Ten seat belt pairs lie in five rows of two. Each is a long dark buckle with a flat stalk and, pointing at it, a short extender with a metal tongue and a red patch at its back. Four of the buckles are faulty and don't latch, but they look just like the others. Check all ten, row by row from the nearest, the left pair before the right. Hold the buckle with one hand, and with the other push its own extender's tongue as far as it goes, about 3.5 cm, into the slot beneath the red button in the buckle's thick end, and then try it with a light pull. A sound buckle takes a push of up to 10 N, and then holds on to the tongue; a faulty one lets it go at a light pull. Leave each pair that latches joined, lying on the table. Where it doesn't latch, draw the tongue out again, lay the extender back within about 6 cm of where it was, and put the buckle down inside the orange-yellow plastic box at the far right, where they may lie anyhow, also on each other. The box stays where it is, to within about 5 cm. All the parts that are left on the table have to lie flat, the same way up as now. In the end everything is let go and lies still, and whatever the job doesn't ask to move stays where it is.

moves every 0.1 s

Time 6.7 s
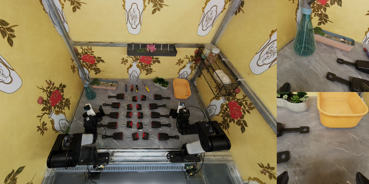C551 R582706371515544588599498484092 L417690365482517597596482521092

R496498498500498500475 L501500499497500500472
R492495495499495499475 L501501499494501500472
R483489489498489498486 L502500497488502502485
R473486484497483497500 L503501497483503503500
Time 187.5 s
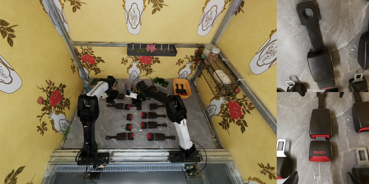C551 R486705385436577503511506599065 L452705388519598503530491595066

R499489499505492508500 L537484495514530494500
R499488499505492508500 L537483498516531494500
R500488499505492508500 L537482498516531494500
R499487500506492509500 L538481499517531494500
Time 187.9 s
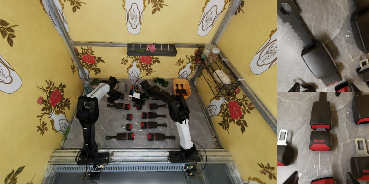C551 R492705385435576501509507599065 L456704387520598509553482583066

R500488500506492509500 L539481499517532494500
R500489500506492509500 L539482498517532494500
R500489501506492509500 L539482498517532493500
R500489501505492508500 L539482498517532493500
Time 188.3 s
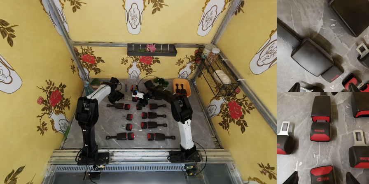C551 R498704385434575500507507599065 L460704387522596515572473564066

R500489501505492508500 L540481498517533493500
R500489500505493508500 L542480498517533492500
R501490499505493508500 L543481497517534492500
R501490500505492508500 L543481496517534492500
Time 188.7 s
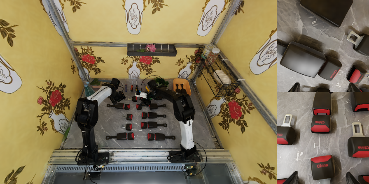C551 R504704385433574498506507600065 L464703387526594520586468540066

R501490501506492508500 L543481496517534491500
R501491501506492508500 L544480496517534491500
R502491500506492508500 L544480496518534491500
R501491501505492508500 L545480495518534491500
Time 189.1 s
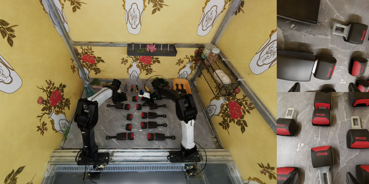C551 R510703385432573497503507600065 L469703387532592523593465513066

R502492501505492508500 L545480495518535491500
R502492501505493508500 L545479495518535491500
R502493501505493508500 L544479495518535491500
R502493500505493508500 L544480494518535491500
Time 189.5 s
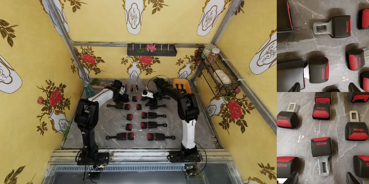C551 R516703385430572497502506600065 L474703387538589524592465484066

R502493501505492508500 L545481493517535490500
R503493501505492507500 L545482492517535490500
R503493501505492507500 L545483492517536490500
R503493502505493507500 L545486491517536491500
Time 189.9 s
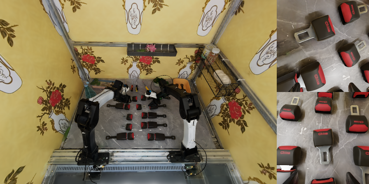C551 R522703385429571495499506600065 L478702387545586525585469457066

R502494503505493508500 L545487490516536491500
R503494503505493508500 L546491489516536491500
R503495504505493508500 L545494489515536491500
R503496504505493507500 L545496489515536492500
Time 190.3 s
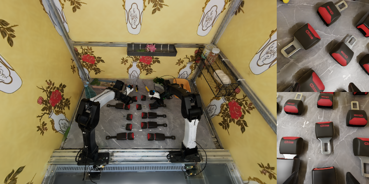C551 R528703384428569494497506600065 L483702387551583523570476432066

R503496505505493507500 L545497489514536492500
R503497506505493507500 L545494489515536491500
R503498507505493508500 L546491491515536490500
R502500507504493507500 L545489492515535490500
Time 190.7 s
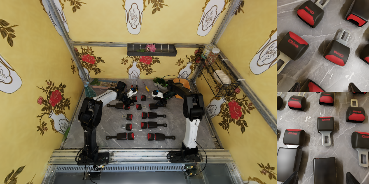C551 R534701384427568493494504600065 L487705386555581518550485415066

R498503506503494507500 L542487492512529490500
R495505505502494506500 L540489489510527490500
R494507505502495506500 L538490487508524490500
R495506506502495506500 L537490488507524490500
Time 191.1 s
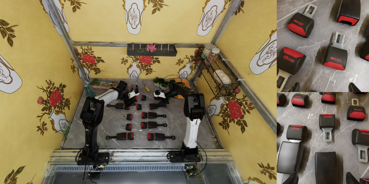C551 R537701384427567492492503600065 L491705386558580516533494406066

R495506507502496506500 L536491487506522491500
R496506508502496506500 L536490487506522491500
R495506508502496506500 L536490485505522491500
R493506508502496506500 L535490485504519490500
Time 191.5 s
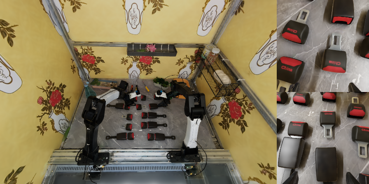C551 R540701384426567492491502600065 L493706387559579513521500402066

R491506507502496506500 L533490486502516490500
R489506507501496505500 L530490485500513490500
R488506508501497505500 L530490486499511490500
R487506508501497505500 L529489486499510490500
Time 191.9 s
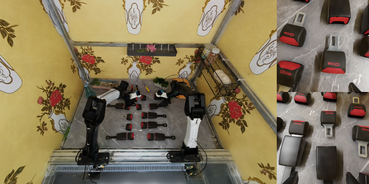C551 R541701384426567491490502599065 L494706386560579512516502401066

R487506508501498505500 L529489487499510490500
R488506508502498505500 L526489488499508491500
R489506507502498504500 L518491492499506492500
R492503505502498503500 L510493495499503494500
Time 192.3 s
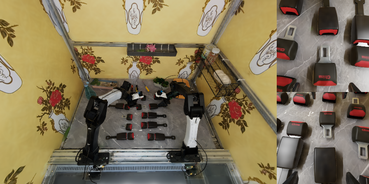C551 R540703385424564490490503599065 L500704383565576507510501400066

R493500504503498502500 L505495499499502496500
R496498503 L502497500
R499499501
hold
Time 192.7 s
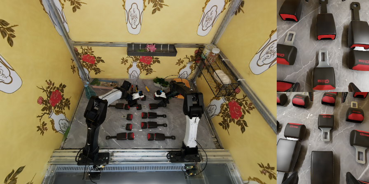C551 R538703386423563490488501599065 L501703383568573505508500400066

L499502500
L499502500
L499502500
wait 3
R501506500 L499506500
R501511499 L499511500
R501523499 L500522500500498501500
R501532497498500499500 L500530500
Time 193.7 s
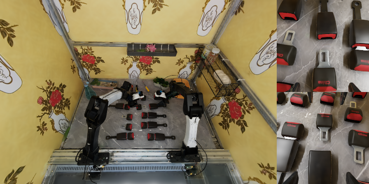C551 R538704386423563492488498599065 L501705383568573505508500400066

R501534496497500499500 L499531499
R501533497497500499500 L499529500
R501528497 L499523501
R501524497 L500519502
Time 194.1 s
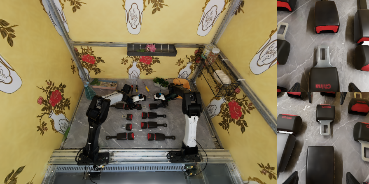C551 R538712386423563491488500599065 L501713383568573505508500400066

R501522496 L499518501
R501518496 L499515500
R501517495 L498515498499498502500
R501517495 L498515498499498502500
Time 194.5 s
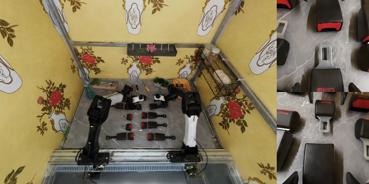C551 R538714387423563491488499599065 L502715384568573506508501400066

R502519494497500499500 L498516498499498502500
R502520494497500499500 L497517497499498502500
R502518493497500499500 L497515497499498502500
R502515493497500499500 L497513497499498502500
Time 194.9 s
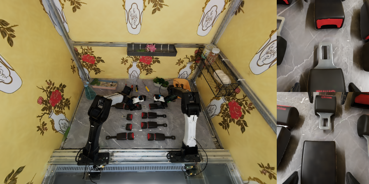C551 R538717387423563491488499599065 L502718384568573506508501400066

R502512494 L498510497499498502500
R502511494 L497509497499498502500
R502510494497500499500 L497508497499498502500
R502510494497500499500 L497508496498498502500
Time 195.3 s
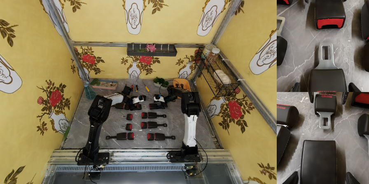C551 R538718387423563491488499599065 L502719384568573506508501400066

R502510494497500499500 L497508496498498502500
R501509494 L498507497499498502500
R501506496 L499504498
R501502499
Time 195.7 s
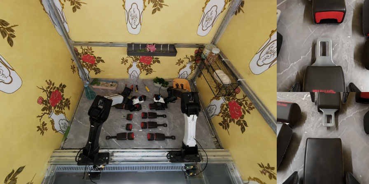C551 R538720385423563489488502599065 L501721383566574506510500400066

hold
hold
hold
hold
hold
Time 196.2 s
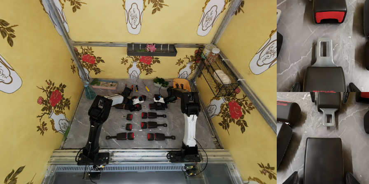C551 R538720385423563489488502599065 L501721383566575507510500400066

R500500500500500499465 L500499500500500500464
R500500500500500500464 L500499500500500500464
R500499500500500500480 L500499500500500500479
R500499499500500500483 L500499500500500500479
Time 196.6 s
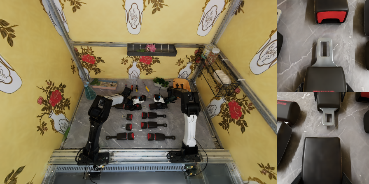C551 R538720385424564489487501599048 L501721383566575507510500401051

R500499499500500500483 L500499500500500500479
R500499499500500500483
R500498500 L502495499
R500496500 L505491497
R500495500 L508491495500499500490
R500494501499501500490 L511491494500498500490
R499494501 L513490493
R499493501 L513490492
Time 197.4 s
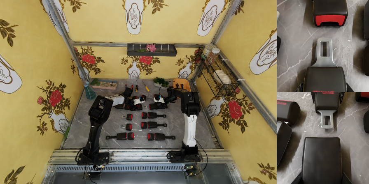C551 R538720385424564489487501599048 L503721382565575508512500401051

R499493501 L510490494
R499494501 L507493496500499499490
R499496501 L505496497
R499496501 L505498497
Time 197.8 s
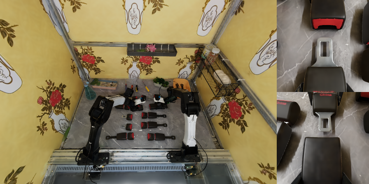C551 R538720385424564489487501599048 L504721381565575508513499401051

R499496501 L505498497
R499496501 L504497497
R499496501 L504497497
R499496501 L504497497
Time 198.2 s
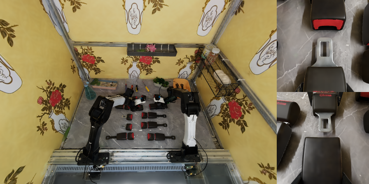C551 R538720385424564489488502599048 L505721382565575508514499401051

R499496501 L504497497
R500497501 L503497497
R500497501 L502497498
R500497501 L500497499
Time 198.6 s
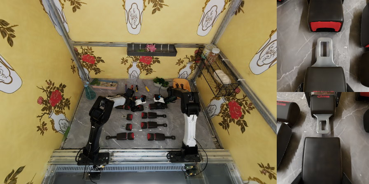C551 R538720385424564489488503599048 L506721381565575508513500401051

R499497501 L499498500
R499497502 L499497500
R499497502 L499497500
R499497502 L500498500
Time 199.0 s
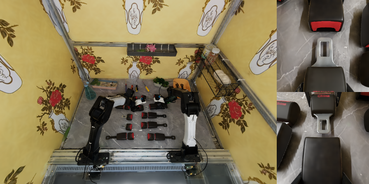C551 R538720385424564489488503599048 L506721381565575508513500401051

R499497502 L500498500
R499497502 L500498500
R499497502 L500498500
R499497502 L500498500
R499498502 L500498500
R499498501 L500498500
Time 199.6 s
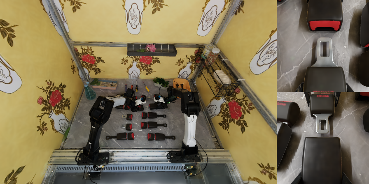C551 R538720385424564489488503599048 L506721381565575508513499401051

R499498501 L500498500
R499498501 L500498501
R499498501 L500498501
R499498501 L500498501
R498499501 L500498501
R497499500 L501498502
R495499500 L501498502
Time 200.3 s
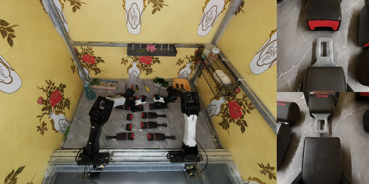C551 R538720386424564489488503599048 L505721380565575508513499401051

R494500500 L501498502
R494500499 L501498502
R494499499 L501498502
R494499498499500501490 L500498502
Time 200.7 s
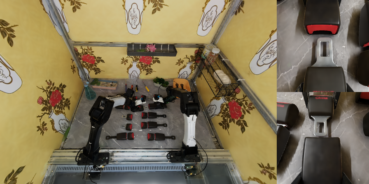C551 R537720386424564489487501599048 L505721380565575507513499401051

R493499497 L501498502
R491499497 L501498502
R489499497 L501498502
R487497496499500503490 L506495502502501497490
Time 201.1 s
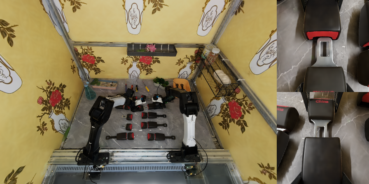C551 R534720386424564489486501599048 L505721380565575507513498401051

R486495495498500506490 L510492503503501495490
R487495495498500506490 L514491504504501494490
R488495495498501505490 L517490504504501494490
R489496495498501505490 L518491503504502495490
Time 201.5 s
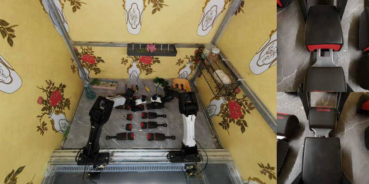C551 R531719385423562488485501599048 L507720381567574508513500401051

R490497495498501504490 L518492502503502496490
R491497497499501503490 L519492502503502496490
R491497497 L520492503502502496490
R491497497500500503490 L521491504503502495490
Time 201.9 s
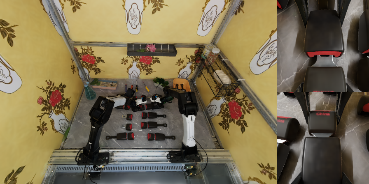C551 R530719385422561488486502599048 L508719381567573508513499401051

R490496496500500503490 L522490504504503495490
R490497496500499503490 L522491503504503495490
R490497496500499503490 L522490503505504495490
R490498496500499503490 L522491503505504495490
R490498496500499503490 L522491503505504495490
R490498496500499503490 L522490503505504495490
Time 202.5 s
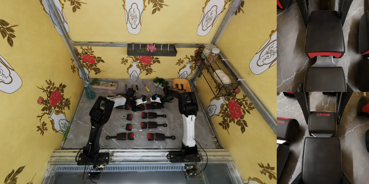C551 R530719385422561488486502599048 L508719381567574509514499401051

R490498496500499503490 L522491503505504494490
R493498497 L520491503504504494490
R493498497499499503490 L519491503504504494490
R493498497499499503490 L519491503504504494490
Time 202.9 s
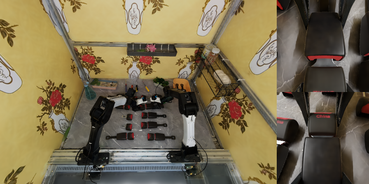C551 R530719385422561489486501599048 L509719381567574509514500401051

R492498496499499503490 L518491502504504494490
R492498496499499503490 L518491502504504494490
R492498496499499503490 L518491501504504494490
R492498496499499503490 L518491501504504493490
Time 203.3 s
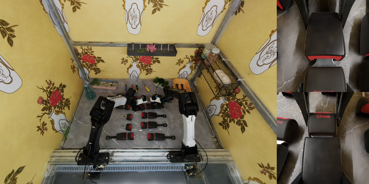C551 R530719385422561489487501599048 L509719381566574509514500401051

R492497495498499503490 L518491501503504493490
R492497495498499503490 L518491501503504493490
R492497496499499503490 L518491501503504493490
R492497496499499503490 L518491501503504493490
R492497496499498503490 L518491501504504493490
R497500497499499501490 L511495501502502495490
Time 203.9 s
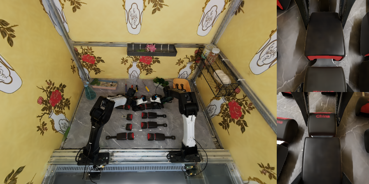C551 R530719385422561489487501599048 L509719381566574509514500401051

R501501499499500500490 L505499501501501497490
R504503500499500499490 L501501500500500498490
R505503500 L500502500
R507504501499501498490 L497504500499499499490
R509505502499501497490 L494505499499499500490
R510506502499501496490 L492507499498498501490
R512507503499502496490 L489509499497498501490
R514507504499502495490 L487510499497497502490
R515508504499502495490 L484511499496497503490
R515508504499502495490 L485511499497497503490
R515508504499502495490 L485511499497497503490
R514508504499502495490 L485511499496497503490
R514508504499502495490 L485511499496497503490
R513508503500502495490 L485511499496497503490
R512508503500502495490 L485511498496497503490
R511509503500501495490 L487512496496497503490
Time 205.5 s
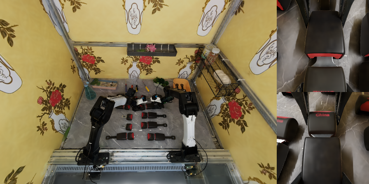C551 R531719385423563489488502599048 L508720381566574509514500401051

R509508503500501496490 L487511496496497503490
R504505502 L490508498497498503490
R496503498 L495504498
R493502496 L496504498
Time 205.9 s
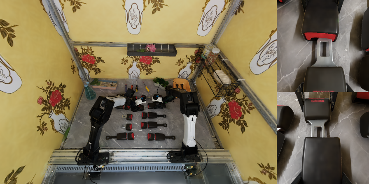C551 R535720387425566492490501600048 L507721381566575509515498401051

R494502496 L496504498
R494502497 L496504498
R494502497 L496504498
R494502497 L496504499
R495502497 L496504498
R496502497 L496504499
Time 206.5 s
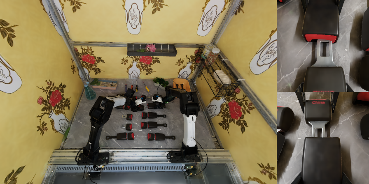C551 R534720387424565491490501599048 L507721381566575509515498401051

R497502497 L497503500
R498501498 L497503499
L497503499
R502502499 L497503499
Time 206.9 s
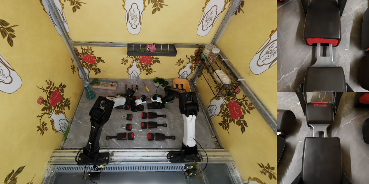C551 R533720386424564490488501599048 L506721381566575509515498401051

R503501500 L498503499
R503501500 L498503499
R503501500 L498503499
R503501500 L498503499
R503501500 L498503499
R503501500 L498503499
R503501500 L498503499
R503501500 L498503499
R503501500 L499503499
R502501500 L499502499
R502501499 L499503499
L498502499
L499502499
L499502499
L499502499
L499502499
L499502499
L499502499
L499502499
R503500499 L497501500500500500490
R505499500 L494499500
R508498500 L490496501502500499490
R511496501500500500490 L486492502
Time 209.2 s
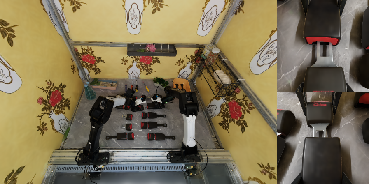C551 R533720386424564490489502599048 L505721381565575509515498401051

R511496501 L485492502
R511496501 L488491503503500498490
R508489502 L493494503504500497490
R506483502 L495497503504500497490
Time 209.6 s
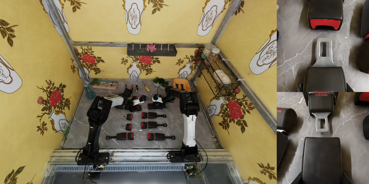C551 R535720386424564490489503599048 L501721380564576509516498401051

R505468503 L498498504504501497490
R504453503 L499498504503501497490
R502448505503499502490 L500499504503501497490
R500435509506500504490 L500499504503500497515
